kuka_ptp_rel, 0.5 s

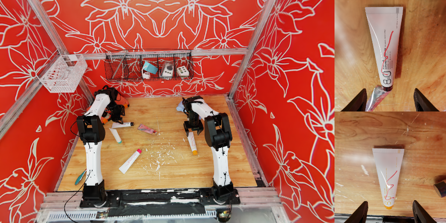R joints 16 123 101 -82 -3 8, 338 -206 72, -26 -2 -97, 11 -99 -1, 65. L joints -1 140 130 -79 11 -90, 475 261 76, 1 -20 -98, 100 -1 2, 66. Camera -146 -60 888, 64 1 -77, -2 -100 -3

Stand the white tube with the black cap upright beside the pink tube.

R: GRIP(66.1)
L: PTP_REL {A1 2.74, A2 -0.79, A3 -4.16, A4 2.61, A5 3.55, A6 2.99}
L: GRIP(66.2)
